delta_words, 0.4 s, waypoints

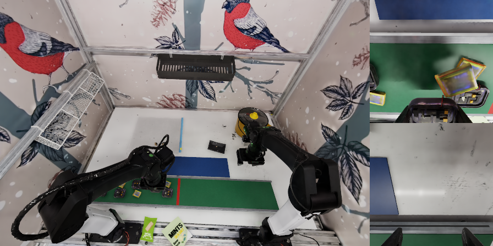R 311 727 369, 0 100 0, 100 0 -4, 64. L -121 737 255, -1 100 -3, 100 1 -3, 49. Camera 809, 1 75 66, 100 -1 0

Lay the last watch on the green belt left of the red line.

R right 0 cw 1 open 1 L left 28 down 13 near 13 tipaway 1 cw 1 tipright 1 close 10
